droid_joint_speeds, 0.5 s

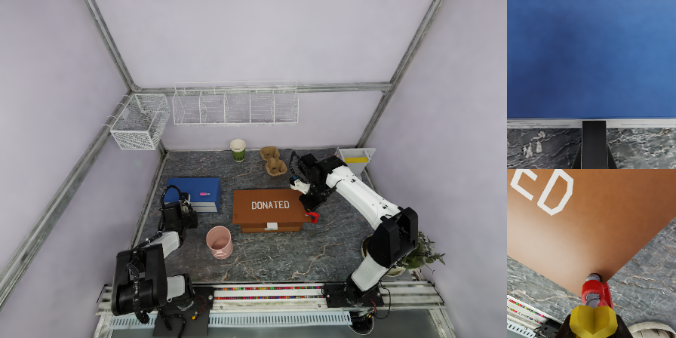R joints 26 98 91 -83 -1 -13, 275 -167 164, -1 1 -100, 62 -78 -2, 29. L joints 11 76 21 12 8 8, 322 337 42, 73 -1 -69, -1 -100 0, 9. Camera -115 52 888, 63 0 -77, -1 -100 -1

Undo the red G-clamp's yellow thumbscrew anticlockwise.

[0.02, 0.01, 0.01, 0.00, 0.01, 0.00, 0.27, 0.00, 0.00, 0.00, 0.00, 0.00, 0.00, 0.96]
